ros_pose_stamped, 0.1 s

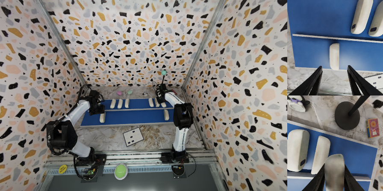R 475 -259 94, 44 -8 -89, 26 -94 21, 36. L 325 294 125, 23 2 -97, 12 -99 0, 59. Camera -139 -40 873, 66 -4 -75, -3 -100 3
right_pose: {position: {x: 0.4751, y: -0.2588, z: 0.0940}, orientation: {x: 0.962, y: 0.151, z: 0.216, w: 0.078}}
right_gripper: {position: 0.0355}
left_pose: {position: {x: 0.3248, y: 0.2941, z: 0.1248}, orientation: {x: -0.992, y: -0.058, z: -0.116, w: 0.004}}
left_gripper: {position: 0.0585}

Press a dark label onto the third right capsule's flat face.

right_pose: {position: {x: 0.5060, y: -0.2924, z: 0.0734}, orientation: {x: 0.985, y: 0.054, z: 0.154, w: 0.049}}
right_gripper: {position: 0.0191}
left_pose: {position: {x: 0.3244, y: 0.2952, z: 0.1239}, orientation: {x: -0.991, y: -0.051, z: -0.124, w: 0.009}}
left_gripper: {position: 0.0592}
